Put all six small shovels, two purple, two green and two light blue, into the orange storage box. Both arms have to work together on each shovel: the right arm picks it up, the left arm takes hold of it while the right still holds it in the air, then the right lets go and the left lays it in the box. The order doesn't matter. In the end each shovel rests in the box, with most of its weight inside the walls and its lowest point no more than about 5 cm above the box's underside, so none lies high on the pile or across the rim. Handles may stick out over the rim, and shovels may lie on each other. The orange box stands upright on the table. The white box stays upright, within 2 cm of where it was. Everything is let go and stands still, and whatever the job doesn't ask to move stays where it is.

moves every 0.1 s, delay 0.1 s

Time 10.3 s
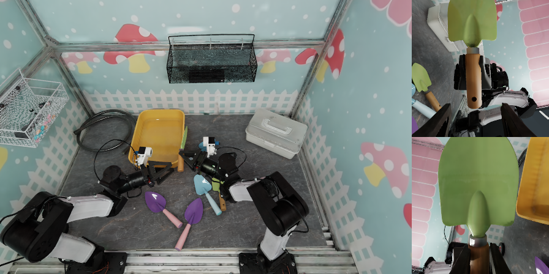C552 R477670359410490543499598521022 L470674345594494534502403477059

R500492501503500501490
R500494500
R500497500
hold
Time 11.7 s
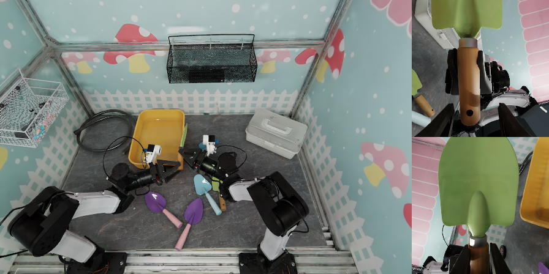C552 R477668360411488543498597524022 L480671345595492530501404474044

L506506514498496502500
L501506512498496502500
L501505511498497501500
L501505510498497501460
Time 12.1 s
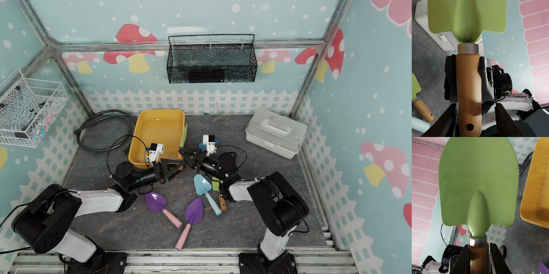C552 R477668360411488543498597524022 L481671346595493531502403474044

L501504509498497501460
R500503500 L500501507500498501477
R500503500 L499501506500498500479
R499503500 L499501506500498500479
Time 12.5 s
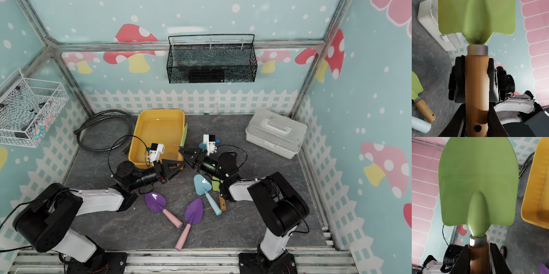C552 R478667360411487543498597525022 L481672347595494532502403475022

R499503499 L499501504500498500479
R498503499 L498501503
R498503498 L498501502
R499503498499499499535 L498501502
R499503498499499499535 L498501502
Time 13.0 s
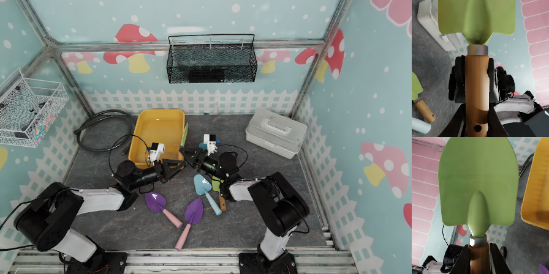C552 R478667360411487544498597524028 L482672348594494532503403476022

R503504497499500499528 L495501501
R507504496 L494499495
R515506492500500498500 L487501496501502504490
R521511488499499496500 L482504498501502508490
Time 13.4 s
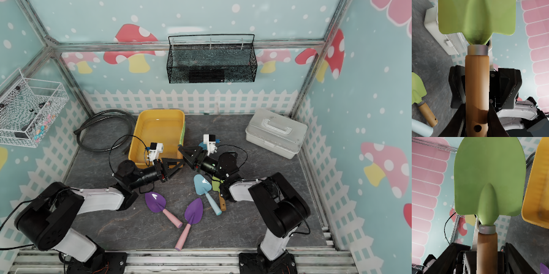C552 R478666358411487543498597525056 L480674351593496537505403478022

R517516484500497490500 L478507504500502513490
R511520484502496485500 L479509506500503517490
R502526482503494479500 L482511510499505520490
R497534481502493475500 L484511511498505522490
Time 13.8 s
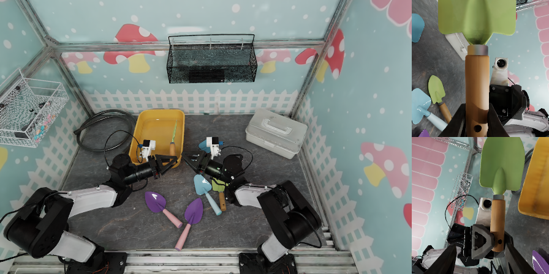C552 R481667353408493539506595530056 L471677358589511543522404480022

R494541480501492472500 L483513510497505523490
R493541480501491470500 L483516507496505523490
R491538479502490470500 L481517507496505523490
R493536478502491470500 L481517509496504522490
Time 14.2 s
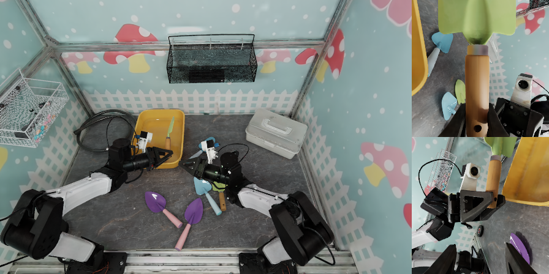C552 R478674347406516531527590535056 L465680365583533544544412483022

R494538477502491470500 L480520512495503523490
R496539478502492469500 L479523513494502523490
R498539480503493469500 L478523513494501523490
R499537481503493469500 L478521513494501522490
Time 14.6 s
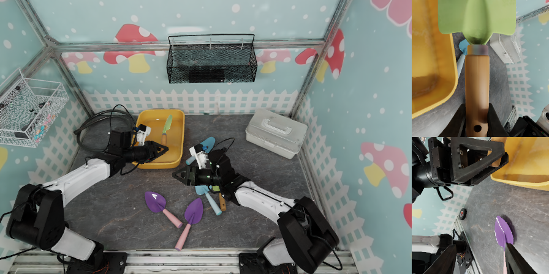C552 R474681339411539522545578544056 L458685373572553544564424486022

R500537481504494469500 L478519514495501522490
R501537482504494469500 L478518515495500522490
R502540482503494468500 L477517515495500522490
R503542483503494467500 L477517516495499522490
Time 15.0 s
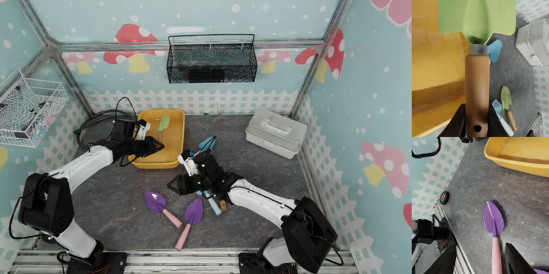C552 R470686332422559518558561554056 L451690381556570544581442490022

R503541483503494467500 L476517516495499522490
R504539483504495468500 L475516517495498522490
R505538484504495468500 L475516517495498521490
R506537484504495468500 L475515518495497521490
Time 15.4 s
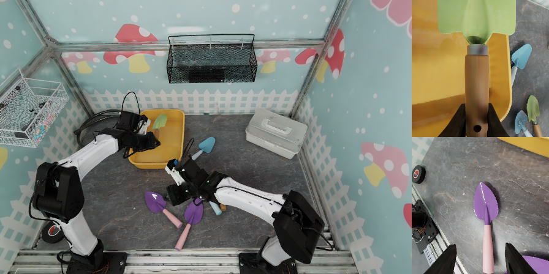C552 R467693325439578515566540563056 L444695389536583543593463494022

R507535486504495468500 L475515517495497520490
R508533488504496470500 L477513514495497519490
R510529491503498475500 L482511509495498515490
R512526493503499478500 L485508506496498512490
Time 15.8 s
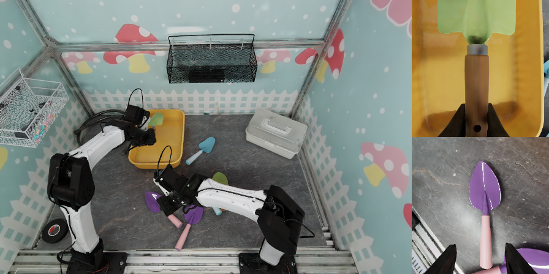C552 R464700319458589514568521570056 L438699396516589542599483497022

R512523495502499480500 L489506505496499509490
R510520496502499482500 L491505504497499508490
R509518497501500484500 L494504504497499506490
R510518497501500486500 L495504502497499505490
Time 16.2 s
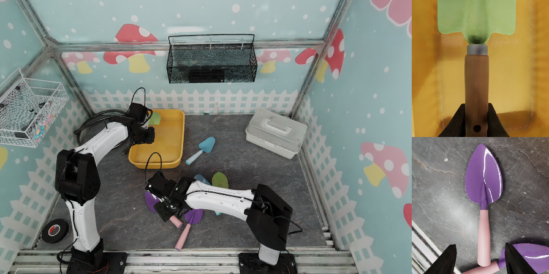C552 R464703316469594516568510573056 L434701399506591541600494499022

R510516498501501488500 L497503501497499503490
R509516498501500488500 L498503501497499503490
R508516498501500488500 L498504501497499503490
R507516498500500488500 L499503501498500502490
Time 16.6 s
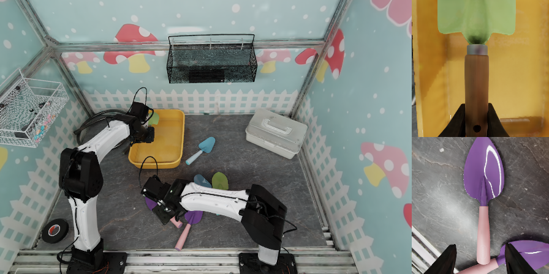C552 R464704315475595517567504574056 L432702401500592540600500500022

R508515499500501490500 L500503499
R509513500499502491500 L502501497
R510512501499502493500 L503501497
R509512502499502493500 L504501497498500498490
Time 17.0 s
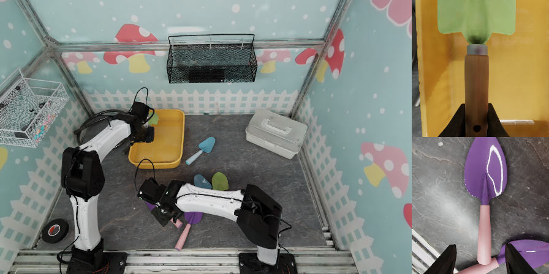C552 R464705314478596517566502575056 L431702401497592540600503500022

R509512502499502494500 L504501497498500498490
R509512502499502494500 L504500498498499497490
R507510502499502495500 L503500498
R506507502500502496500 L504500499
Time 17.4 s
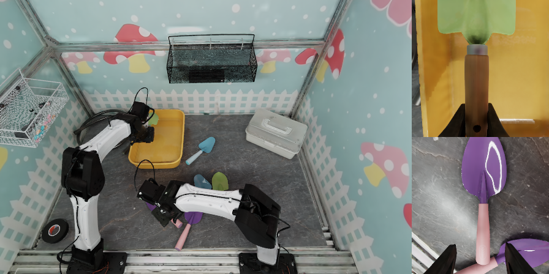C552 R465707314482597517566500575056 L431702401497592539600503500022

R503503502 L503501499
L502500499
hold
hold
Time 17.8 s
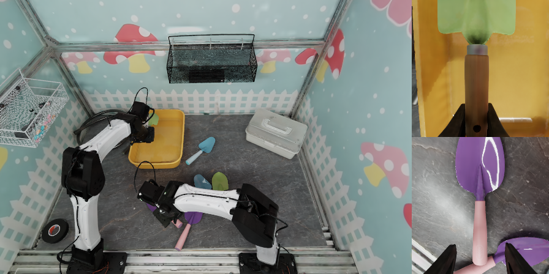C552 R466708315484597517566498575056 L431702400499593538600501500022

hold
hold
R499503500 L500505500
R498506501 L500510500
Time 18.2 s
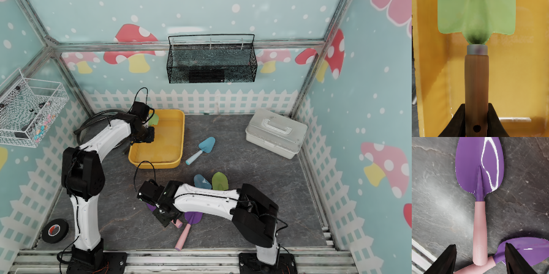C552 R466708315484597517567498574056 L431702400499593538600501501022

R495513504 L500520500
R492520506499500502500 L499531500500499501490
R490524507 L499537499
R490525507 L499538501
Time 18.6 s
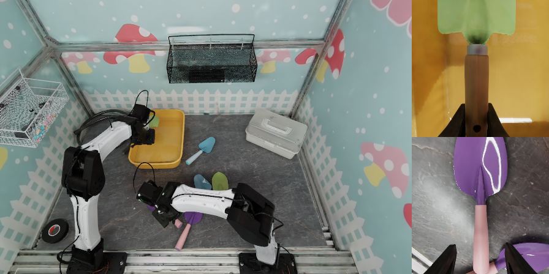C552 R464712316484597517567498574056 L431709400499593537600501501022

R492527506 L500536502
R494529504 L500533504503499501490
R495525503499499502484 L500527504503499501490
R497521502499498502484 L500523504503500501490
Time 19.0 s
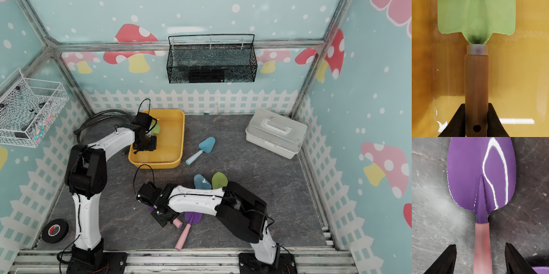C552 R462720317484597517568498573049 L431719399498593536600501502022

R498513501499498502491 L500514503503500501490
R499508500 L499508502
R500506499 L499505501
R502506498 L499505500
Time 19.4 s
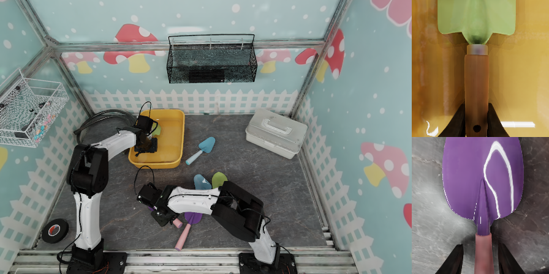C552 R461721318483597518568499573040 L431722400499593538600500502022

R503506498499498500460 L498506499500500502517
R503505498499498500460 L498507498500500502517
R503503498499498500482 L498506498500500502515
R504503498499499499482 L499506496
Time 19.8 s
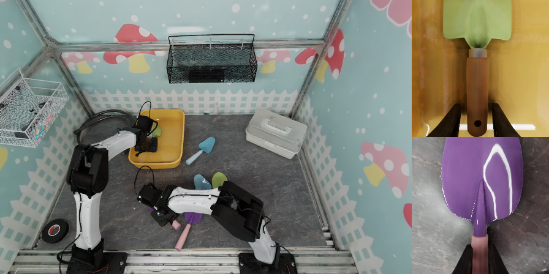C552 R460722318482597518567499574018 L431722401498592540600501502037

R504498498499499499482 L499499495
R504492498 L499493494
R505481500498500500490 L500478490498500499500
R506469501498501502490 L501463486498500498500
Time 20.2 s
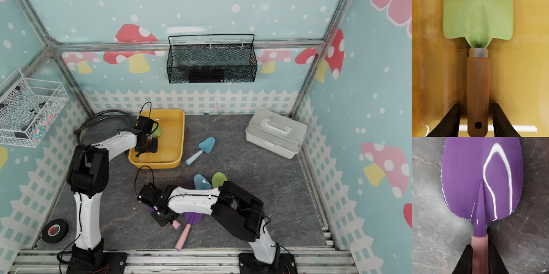C552 R461722318482597517567499574018 L431722401498592540600502502037

R506461507497503509490 L507451479499502493500
R505455512497505516490 L513441477502502487500
R502454517497507523490 L520441474504503479521
R502459518496507526490 L524450469503504475521
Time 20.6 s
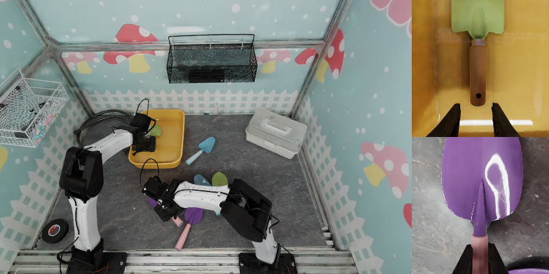C552 R465714322475596514571508570019 L433710395504591540600495501047

R498463518495507528490 L526459467502505472511
R495463518495507530490 L528461469503506471500
R492460519496507531490 L528459472504505470500
R490457519497507533490 L528456475506505469500
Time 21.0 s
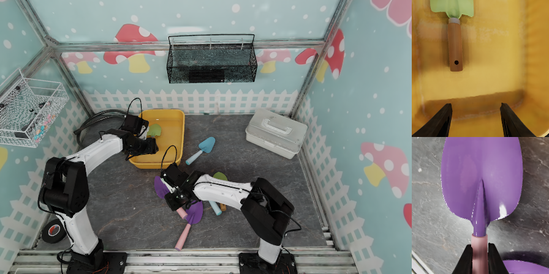C552 R469709328457589512574528562019 L439703383527588539596472497057

R489454519497507533490 L529455476506505469500
R490453519497507534490 L529456475506505469500
R491452520497507534490 L528457476506506469500
R492451520497507534490 L527458476507506469500
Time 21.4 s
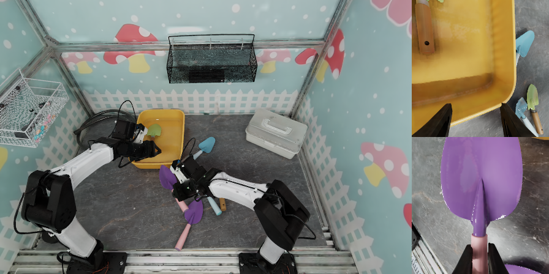C552 R471702334437576513570549551019 L446696374550577540585448494057

R492450520498507534490 L526459478507505470500
R492448521498507534490 L526459478507505470500
R493446521499507535490 L526458478508506470500
R494444521500506535490 L526457477508506470500
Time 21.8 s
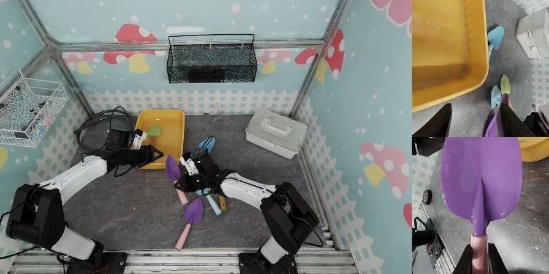C552 R473697341421559517561569539019 L452691367568562540570429492057

R495443521500506535490 L526457476508507470500
R496441521501506535490 L527457476509507470500
R497440521501506535490 L528457475510508470500
R498442521501506534490 L528457474510508470500
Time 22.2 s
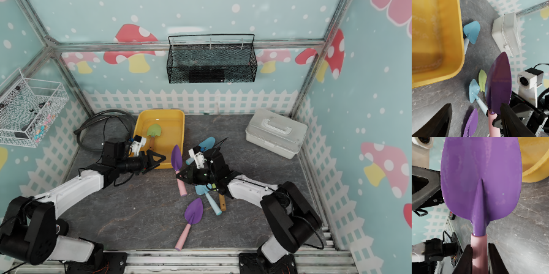C552 R474689348410537524543585529019 L458687359581543540550414489057

R499445520501506533490 L525456475511507470500
R500451518501506530490 L523456477511507472500
R501456513502504525490 L518457481511506476500
R501457511503503522490 L514458485511505479500
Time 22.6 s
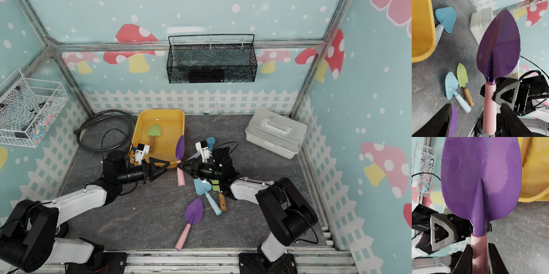C552 R475681354406517531524595522019 L465684351590522538529405487057

R502459509504503520490 L512463486510505482500
R502464508504503517490 L510471486509505484500
R503469506504503515490 L508477488507504487500
R503472506504503513490 L506479489507504489500
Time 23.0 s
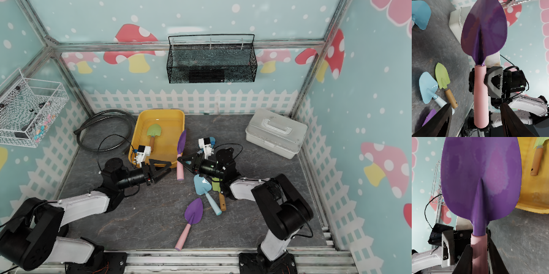C552 R476676357406504533512597520019 L468679348593508537515403482057

R503475504504502511490 L505479492507503491500
R503476505504502511490 L504481492506503492500
R504476505504503511490 L504484491505502492500
R504477505504503510490 L504486491505502492500
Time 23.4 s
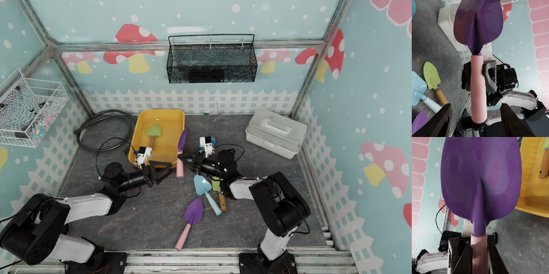C552 R476673358406498534505598519019 L470677346594500535508402480057

R503479504504503508490 L502488493505502494500
R503480502505502507490 L501487497505501496500
R502483502505502506490 L500487498505501497500
R502484501504502505490 L500489498504501498500
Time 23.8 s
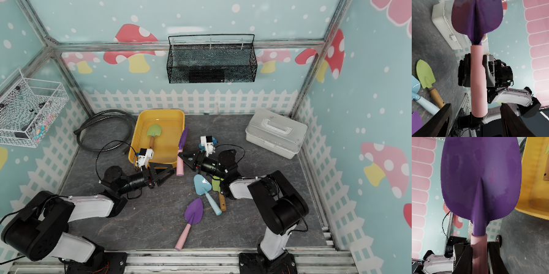C552 R476672359407495536502598519019 L470676345594497534504402479057

R502485501504502504490 L500490498504501498500
R502486500504501503490 L500490498504501498500
R501489500503501503490 L500491498504501498500
R501491499503500502490 L500493499503501499500
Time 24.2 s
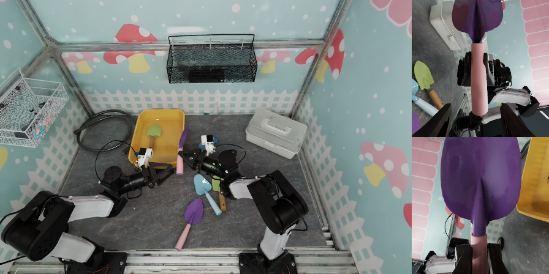C552 R477670359407492537500598521019 L470675345594495534503403477057

R501493499 L500495499
R500496499 L500497500
R500497499 L500497500
R500497499 L500497500
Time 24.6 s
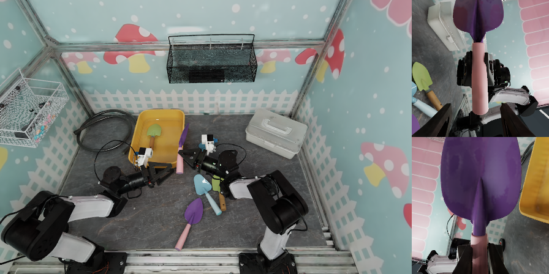C552 R477669359408490537499597522019 L470674345594494534503403477057

R500498500 L500497499
R500498500 L500497499
L500498499
hold
hold
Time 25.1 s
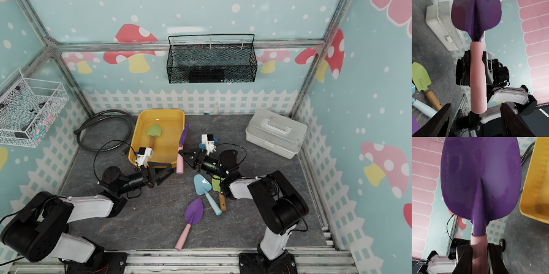C552 R477669359408490537498597523019 L470674344594494533502403476057

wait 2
L506499503499499500500
L512499504
L521499509499497500500
L527502513497496500500
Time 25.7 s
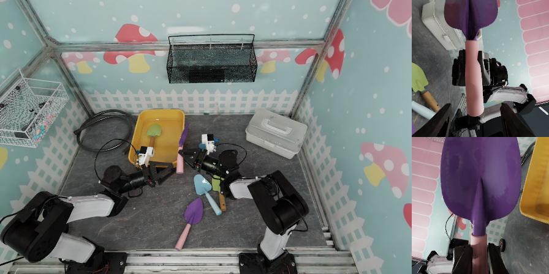C552 R477668359408490537498597523019 L474671344595492531500404474057

L525507516496495501486
L520509517496495501486
L510510514496495502492
L505508510498495501500
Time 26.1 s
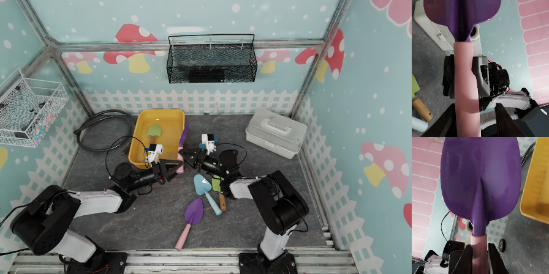C552 R477668359408490537498597523019 L481670346594492532500403475045

L501509507498496502500
L500509505498497502500
L500509505498497502460
L499509504497497501460
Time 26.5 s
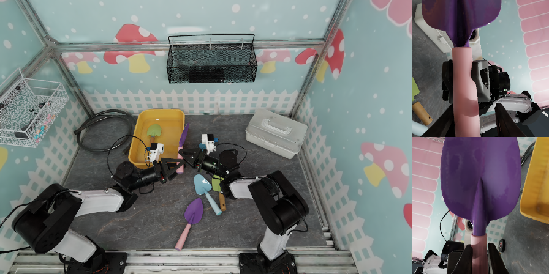C552 R477667359407489536498597524019 L482672348594494534502403477024

R500504499 L499504502500498500477
R500504499 L499503501500499500478
R500504499 L499503501500499500478
R500504499 L498503501500499500478
